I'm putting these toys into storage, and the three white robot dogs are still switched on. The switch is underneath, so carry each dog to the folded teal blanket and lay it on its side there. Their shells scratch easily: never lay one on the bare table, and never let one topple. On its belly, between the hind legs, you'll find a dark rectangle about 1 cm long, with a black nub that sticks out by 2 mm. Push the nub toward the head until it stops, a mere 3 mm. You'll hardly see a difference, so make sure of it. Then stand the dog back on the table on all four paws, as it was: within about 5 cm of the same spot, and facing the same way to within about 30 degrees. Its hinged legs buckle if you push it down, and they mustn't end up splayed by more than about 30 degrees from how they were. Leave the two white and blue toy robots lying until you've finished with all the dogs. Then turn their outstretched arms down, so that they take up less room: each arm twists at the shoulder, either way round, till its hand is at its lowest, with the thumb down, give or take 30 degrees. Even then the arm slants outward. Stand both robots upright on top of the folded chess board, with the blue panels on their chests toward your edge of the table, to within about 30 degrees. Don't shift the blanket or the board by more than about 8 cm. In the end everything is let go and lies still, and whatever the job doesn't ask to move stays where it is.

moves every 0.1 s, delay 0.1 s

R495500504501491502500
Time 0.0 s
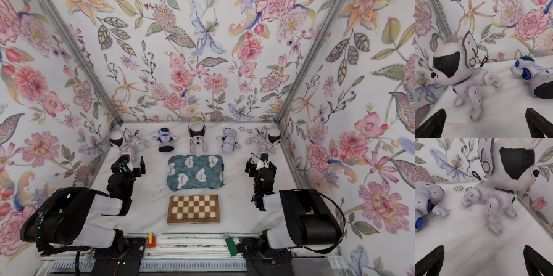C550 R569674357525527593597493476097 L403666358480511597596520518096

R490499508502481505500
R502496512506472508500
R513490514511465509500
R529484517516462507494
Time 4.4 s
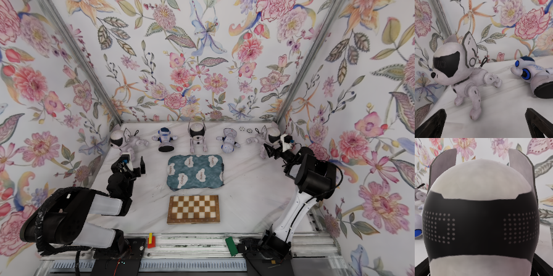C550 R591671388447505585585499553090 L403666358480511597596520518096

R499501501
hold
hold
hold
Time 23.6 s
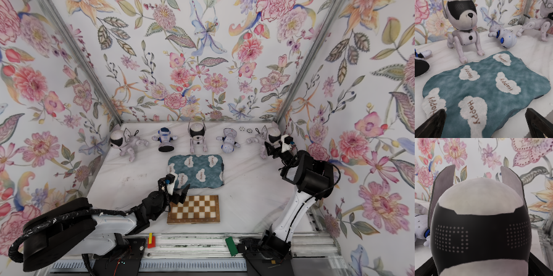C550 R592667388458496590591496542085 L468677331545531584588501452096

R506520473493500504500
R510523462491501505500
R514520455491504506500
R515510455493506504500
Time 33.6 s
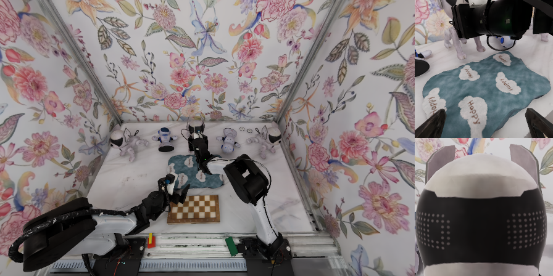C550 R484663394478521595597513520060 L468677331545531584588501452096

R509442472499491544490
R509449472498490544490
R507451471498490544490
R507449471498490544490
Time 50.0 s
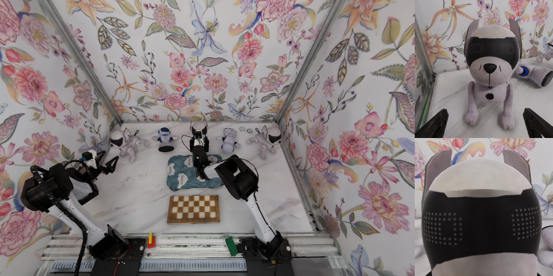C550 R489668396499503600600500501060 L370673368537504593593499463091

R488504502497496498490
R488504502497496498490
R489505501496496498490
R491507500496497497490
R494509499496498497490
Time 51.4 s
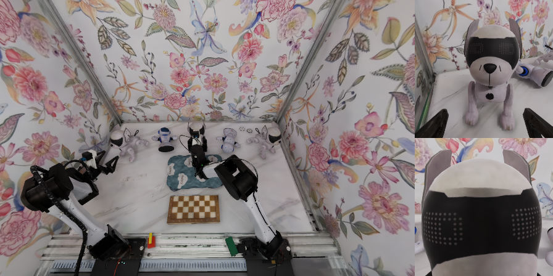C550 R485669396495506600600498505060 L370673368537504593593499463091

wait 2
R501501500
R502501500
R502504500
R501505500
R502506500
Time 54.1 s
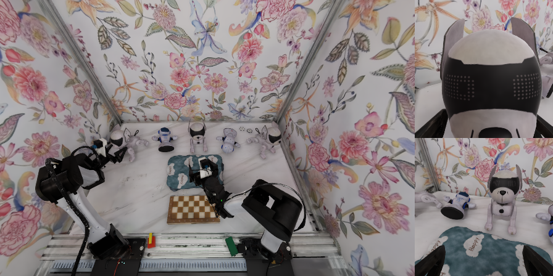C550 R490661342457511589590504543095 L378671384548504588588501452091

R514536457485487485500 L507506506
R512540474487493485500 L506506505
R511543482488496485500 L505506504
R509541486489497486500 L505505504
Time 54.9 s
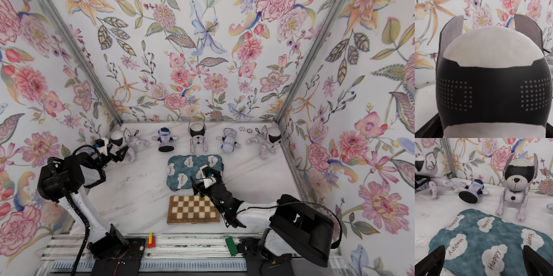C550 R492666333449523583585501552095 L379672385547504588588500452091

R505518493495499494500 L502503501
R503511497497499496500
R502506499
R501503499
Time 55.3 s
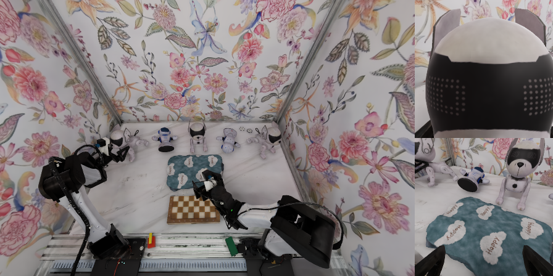C550 R493670332449529581584499553095 L380673386548505588588499452091

hold
hold
R501498501
R500498501
R500498501
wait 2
L501500501500501501484
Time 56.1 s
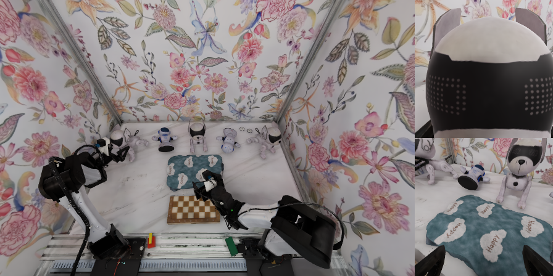C550 R493670332449530581584499554095 L380673386548505588588499452091

L502500502500501501484
L503500501500501500492
L503501500
L502501500500500500460
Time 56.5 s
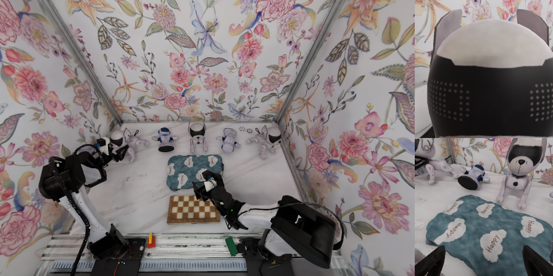C550 R493670332449530581584499554095 L380673386548505588588499452076

L502501500501500501460
L501500500501500501460
L501500499501500501460
L502500499500500500460
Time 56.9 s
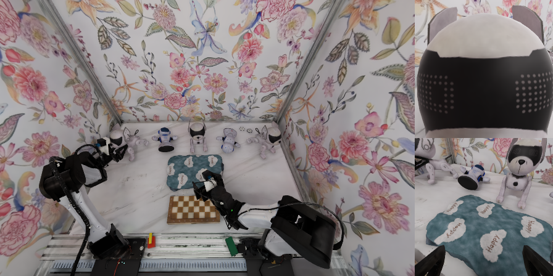C550 R493670332449530581584499554095 L380673386548505588588499452060

L502494499
L502489499
L502474499
L501460499
L501443498499499496490
L500429498500498495490
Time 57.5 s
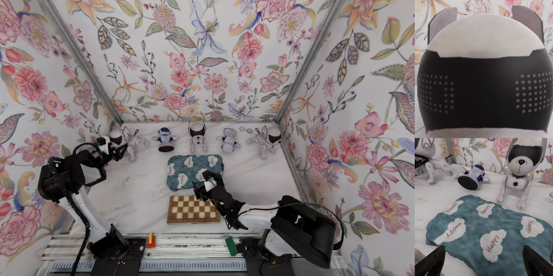C550 R493670332449530581584499554095 L380672386547508588588494453060

L506417493499495488490
L512412488497493482490
L527420480494493475490
L539431474492493470490
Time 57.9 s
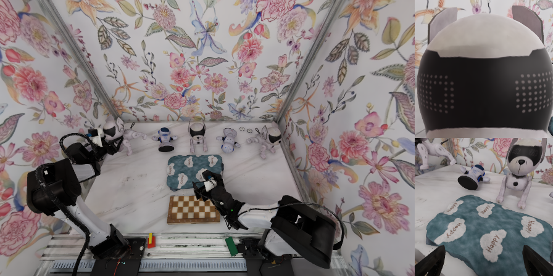C550 R493670332449530581584499554095 L384651384543507590588475459060

L550449471490495467490
L554460472490497467490
L554469473490499468490
L552473475491500469490
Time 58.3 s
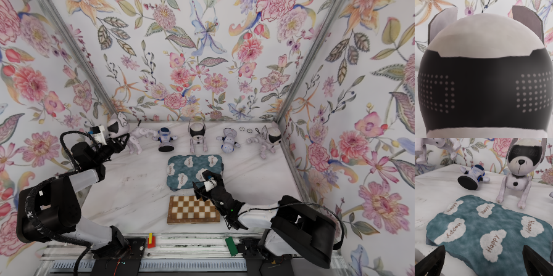C550 R493670332449530581584499554095 L404644375546508589574441467060

L552478476490500470490
L552481477491501471490
L552484477490501472490
L551486478490502472490
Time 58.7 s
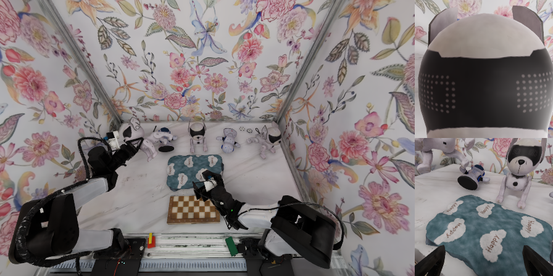C550 R493670332449530581584499553095 L424648368552512585552417481060

L551488480489502472490
L552489481488502472490
L553491484488502473490
L554492486489502474490
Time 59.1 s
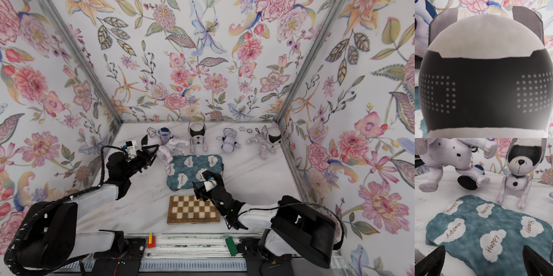C550 R493670332449530581585499553095 L442655361559518578531405498060

L554497491491502477490
L553504495492503479490
L543506500498502484490
L533502504505502487490
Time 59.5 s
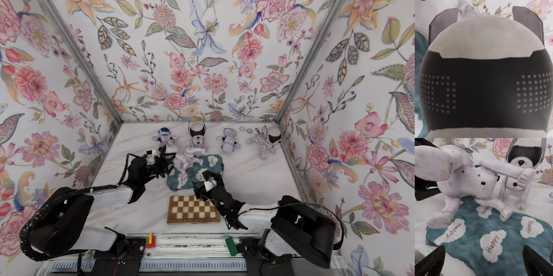C550 R493670332449529581585499553095 L465670354569528567516404524060

L518493508512500490490
L509486509517500491490
L504482509519499491490
L502488507517499493490
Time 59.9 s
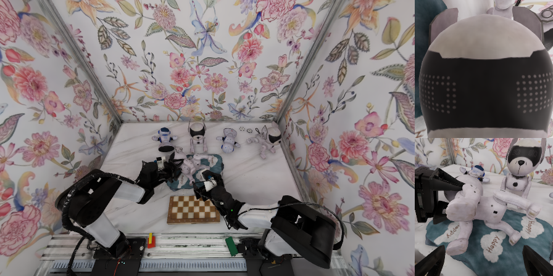C550 R493670332449529581585499553095 L469679355570527566513404526060

R502500501500501500500 L501492506515499494490
R503500502500502501500 L499497504512499496490
R503501500500505501500 L498500503510499498490
R502502497500507501500 L497503502508499500490
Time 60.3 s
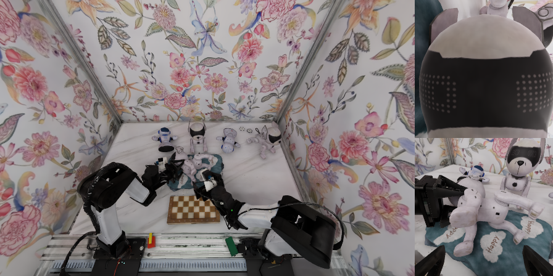C550 R494670332450529582585499552095 L471681356572517567507402517060

R496505497500507501500 L496504502506498501490
R489509497499507500500 L496504502505498502490
R483513507499505499500 L496504502503498502490
R480516514498502499500 L496503502502498503490
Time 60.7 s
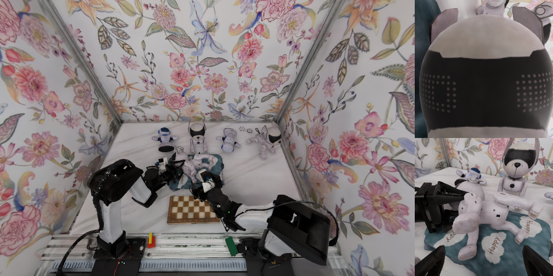C550 R491670331454528584588498548095 L471681356573513567505401513060

R482516520 L496503502502498503516
R484515521 L496503502501498503516
R489512517 L496503502501498503514
R492511512499500500500 L497501501
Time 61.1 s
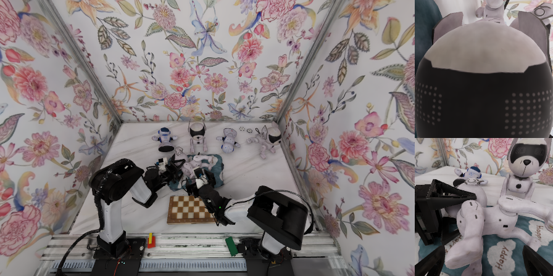C550 R484673338457528586589499546095 L470682356572513568507401512074

R495509505 L498501500
R497509501
R500510500498499498500
R500510499498499498500
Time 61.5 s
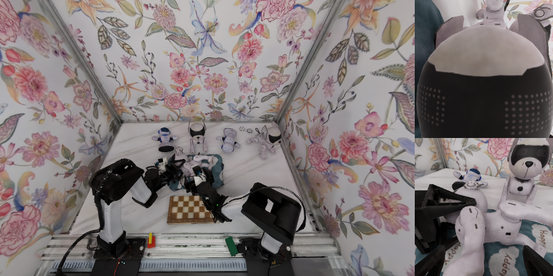C550 R483673340456527586589499545095 L470683356571514569508401512074

R500510500498499498500
R500510500498499498500
R500509499498499498500
R500507499
R500504499
R501503500
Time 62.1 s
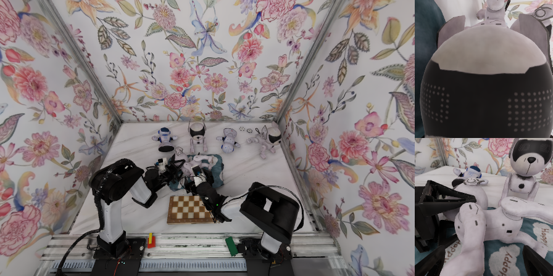C550 R483675339456528585589499546095 L470683356571514569508401512074

R501503500
R501502500
R501502499
R501502499
hold
hold
R500502499
R501502499
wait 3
R499503502 L500499496
R496505505500502500500 L500499493
R494506510 L500498494
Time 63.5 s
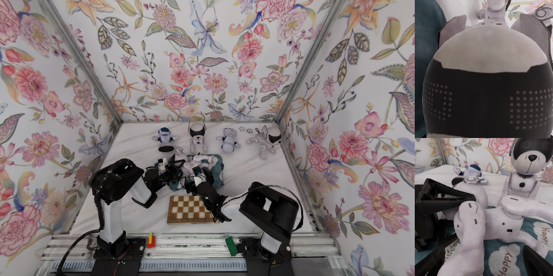C550 R483677340456530585589498546095 L470683356571514569508401513074

R491502514501503501500 L501498496
R491494517502503503500 L501498498501500500488
R492490518502503503500 L502498498501500500488
R495491515502503503500 L502497499501500500460
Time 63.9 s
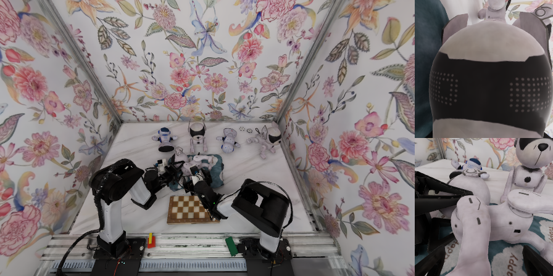C550 R481679342458531585589497546095 L470683355571514569508401512066

R496494512 L501499499500500500460
R497496509 L500499500500500500460
R498496508 L500499500500500500460
R498495507 L500499500500500500460
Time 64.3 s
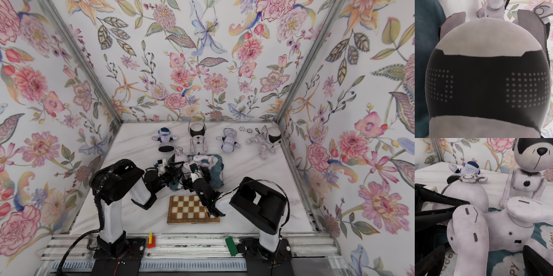C550 R480678345459530586590498544095 L470683355571514569508401512059

R498495505
R498496504
R498495504
R498495504
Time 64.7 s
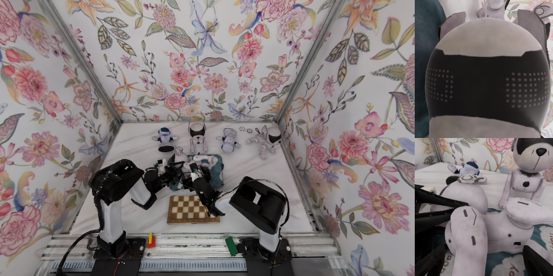C550 R480678346459530586590498544095 L470683355571514569508401512059

R498496503
R499497502
hold
R499498501
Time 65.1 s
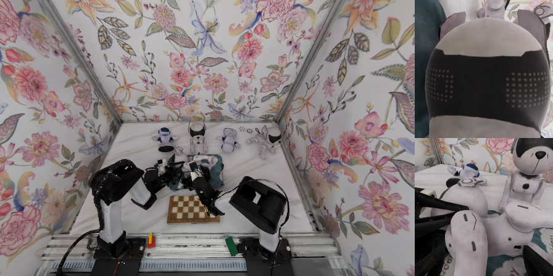C550 R479677346459529586590498543095 L470683355571514569508401512059

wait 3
R500499501500500500489
R500499501500500500489
R501500501500500500493
R502502500
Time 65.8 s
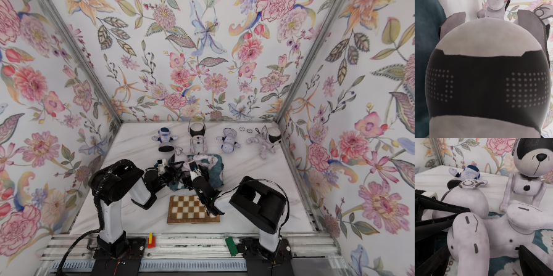C550 R479677346458529586590499544085 L470683355571514569507401513059

R502501500
R502501500
R502501500500500499487
R502501500500500499487
R502501500500500499493
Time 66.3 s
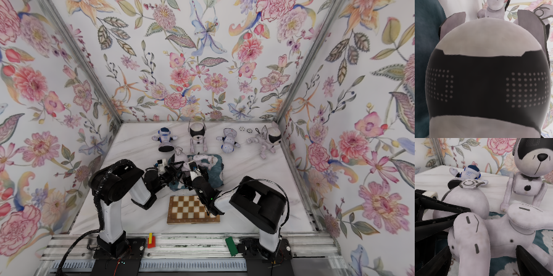C550 R478677346457529585589499546073 L470683355571514569508401512059

R504501501
R504501501
R504501501
R504501501
R504501501
R504501501500502499524
R504501501500502499524
